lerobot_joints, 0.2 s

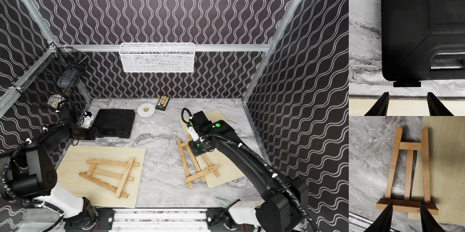R joints 29 81 72 -66 1 3, 260 -167 160, 23 11 -97, 43 -90 0, 39. L joints 17 98 65 -32 9 17, 389 400 79, 45 -1 -89, -4 -100 -1, 55. Camera -56 -62 800, 63 0 -78, 0 -100 0
{"right_j1.pos": 28.5, "right_j2.pos": 81.3, "right_j3.pos": 71.8, "right_j4.pos": -66.2, "right_j5.pos": 1.0, "right_j6.pos": 2.8, "right_grip.pos": 42, "left_j1.pos": 17.1, "left_j2.pos": 98.1, "left_j3.pos": 65.3, "left_j4.pos": -31.7, "left_j5.pos": 8.7, "left_j6.pos": 17.5, "left_grip.pos": 58}

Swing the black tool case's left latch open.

{"right_j1.pos": 28.5, "right_j2.pos": 81.3, "right_j3.pos": 71.8, "right_j4.pos": -66.2, "right_j5.pos": 1.0, "right_j6.pos": 2.8, "right_grip.pos": 43, "left_j1.pos": 16.5, "left_j2.pos": 102.9, "left_j3.pos": 67.9, "left_j4.pos": -32.2, "left_j5.pos": 7.2, "left_j6.pos": 16.3, "left_grip.pos": 60}
